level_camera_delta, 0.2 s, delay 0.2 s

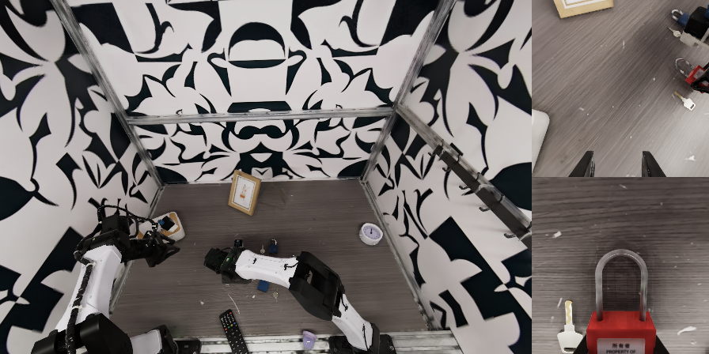R -119 842 291, -4 97 26, 100 4 1, 38. L -335 686 335, 51 74 43, 67 -3 -74, 37. Camera 877, -1 72 70, 100 2 0

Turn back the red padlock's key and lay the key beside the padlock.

R510520495499500494462 L505490502505503497501
